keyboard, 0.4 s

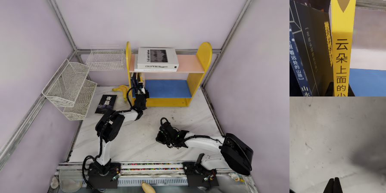R 91 848 299, -49 83 27, 82 54 -17, 0. L -17 657 628, 1 -8 100, 100 -9 -2, 10. Camera 893, 0 78 63, 100 0 0

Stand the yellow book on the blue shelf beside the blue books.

L> f6 s1 k1 j1 z11
